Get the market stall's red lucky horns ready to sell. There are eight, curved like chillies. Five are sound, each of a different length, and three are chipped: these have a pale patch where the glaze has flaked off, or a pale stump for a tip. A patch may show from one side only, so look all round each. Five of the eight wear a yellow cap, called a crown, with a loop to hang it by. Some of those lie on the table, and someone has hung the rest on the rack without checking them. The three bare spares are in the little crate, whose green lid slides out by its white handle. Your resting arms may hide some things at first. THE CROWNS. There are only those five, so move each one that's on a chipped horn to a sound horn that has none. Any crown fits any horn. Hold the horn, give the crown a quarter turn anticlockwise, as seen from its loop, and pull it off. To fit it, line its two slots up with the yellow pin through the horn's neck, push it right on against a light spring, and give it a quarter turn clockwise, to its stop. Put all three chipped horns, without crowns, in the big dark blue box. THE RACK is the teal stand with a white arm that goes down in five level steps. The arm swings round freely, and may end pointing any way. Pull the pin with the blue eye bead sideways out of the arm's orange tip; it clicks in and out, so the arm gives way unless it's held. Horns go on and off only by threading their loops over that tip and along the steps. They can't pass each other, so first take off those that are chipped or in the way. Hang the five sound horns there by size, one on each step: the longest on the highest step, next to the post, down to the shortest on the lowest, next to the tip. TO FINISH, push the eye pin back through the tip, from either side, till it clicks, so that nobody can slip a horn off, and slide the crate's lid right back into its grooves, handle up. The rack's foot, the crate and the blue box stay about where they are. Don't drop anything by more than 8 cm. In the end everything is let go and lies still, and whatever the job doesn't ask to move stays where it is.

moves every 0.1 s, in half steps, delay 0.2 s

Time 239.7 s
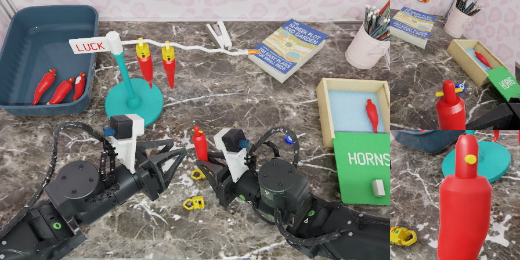C563 R502648312426532559566522572020 L491631310577515562560451436040

R504442524519510512490
R505444525519510512490
R505444525519510512490
R505444525519510512490
R505448522517510511490
R505456518513508509490
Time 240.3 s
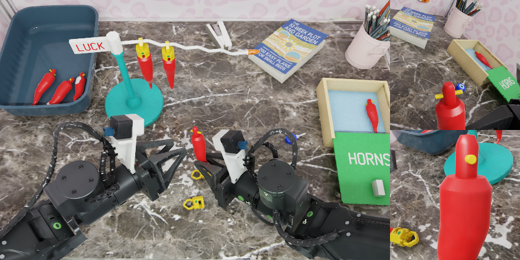C563 R501648312425531559566521572020 L491631310577515562560451436040

R502466514510504507490
R500480509504502504490
R497490505
R496494503
R496496503
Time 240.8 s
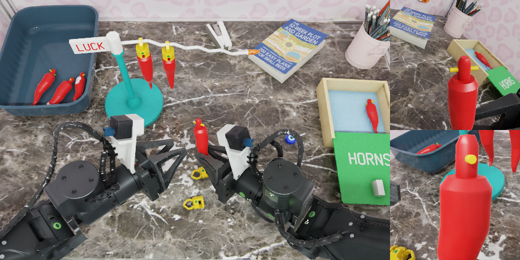C563 R502643314426524563567519571020 L491631310577515562560451436040

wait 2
R501504498
R501504498
R499504497
R499504497
R499504497
hold
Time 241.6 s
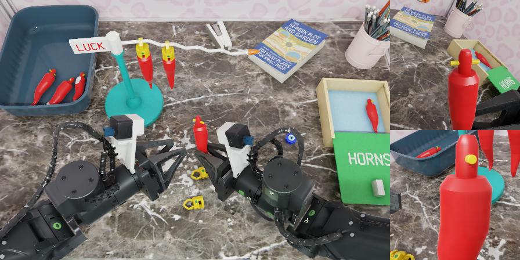C563 R501641315426523564568519571020 L491631310577515562560451436040

hold
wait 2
L514492503506510496500
L528482503510522494500
L540488513512526495500
L546484520512526493500
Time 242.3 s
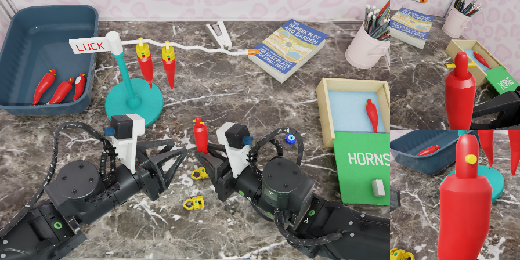C563 R502642315426524563568519571020 L492632310579514560559451435040

L538476514513520491500
L531474513511514492500
L527476513510508494500
L526484520506504496500
L522492518
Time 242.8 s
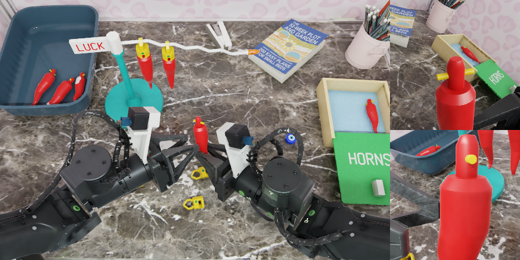C563 R502642315426524563568519571020 L498633314585512552551452428040

L516494512
L515494510
L517496511
L519498512502502501500
L521498512
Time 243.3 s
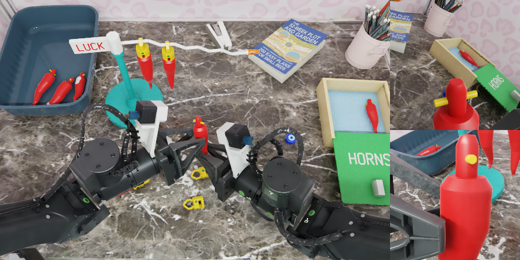C563 R502642315426524563568519571020 L501633316585511552550452428040

L516494508
L512498504
L508498502
L506498501
L508498502
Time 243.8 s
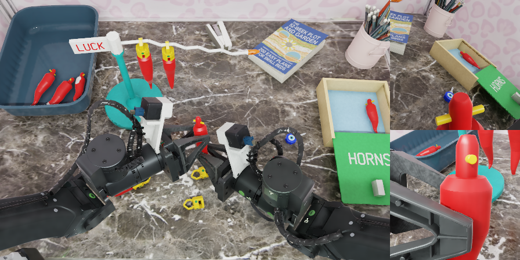C563 R502642315426524563568519571020 L503633318585511551550453428040

L508498502
L506498501
hold
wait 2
L500498500500500500460
L500500500500500500460
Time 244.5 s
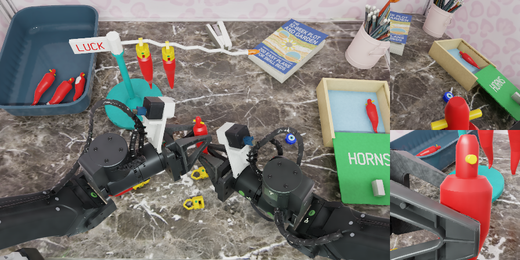C563 R502642315426524563568519571020 L504633318585511551550453427040

L500500500500500500475
L501500498500500500475
L501500498500500500475
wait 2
R500500500500500500514
R500500500500500500512
R500500500500500500510
L498500504
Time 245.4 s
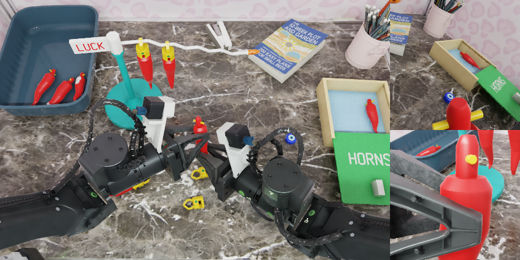C563 R502642315426524563568519571026 L504633318585511551550453427026

L496500503
L496500503
R512506488497500496500 L496500503
R527512478495500493500 L496500503
R543512463495500493500
R554524453492500489500
R549530455490498488500
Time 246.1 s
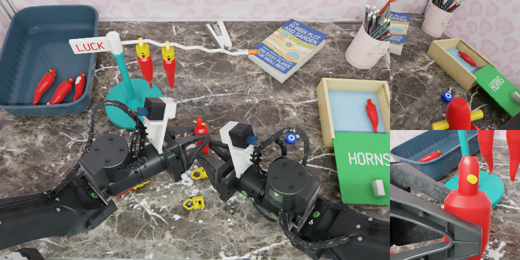C563 R503638313426521564567519571031 L504633318585511551549453427026

R537534460491498487500
R521554470488490474515 L479510488496504504490
R510570476486484464515 L461518476492508507490
R503574481485480457508 L434520467491510509490
R500560487490476457500 L421526461488512510490
